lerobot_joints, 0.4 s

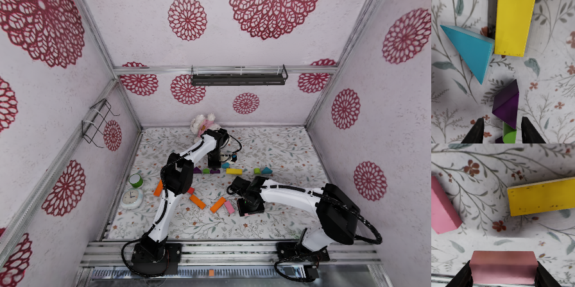R joints 53 92 57 -54 -1 45, 157 -91 55, 0 1 -100, 14 -99 -1, 59. L joints -31 139 123 -73 0 58, 406 62 53, 2 -1 -100, -100 -1 -2, 41. Camera -128 52 887, 64 0 -77, -1 -100 -1
{"right_j1.pos": 53.2, "right_j2.pos": 92.3, "right_j3.pos": 56.6, "right_j4.pos": -54.2, "right_j5.pos": -0.9, "right_j6.pos": 45.1, "right_grip.pos": 63, "left_j1.pos": -31.0, "left_j2.pos": 138.9, "left_j3.pos": 122.6, "left_j4.pos": -73.1, "left_j5.pos": 0.1, "left_j6.pos": 58.2, "left_grip.pos": 44}

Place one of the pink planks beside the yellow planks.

{"right_j1.pos": 47.2, "right_j2.pos": 86.7, "right_j3.pos": 59.3, "right_j4.pos": -63.0, "right_j5.pos": -0.8, "right_j6.pos": 41.6, "right_grip.pos": 56, "left_j1.pos": -35.3, "left_j2.pos": 122.2, "left_j3.pos": 104.5, "left_j4.pos": -70.5, "left_j5.pos": 0.4, "left_j6.pos": 40.0, "left_grip.pos": 57}
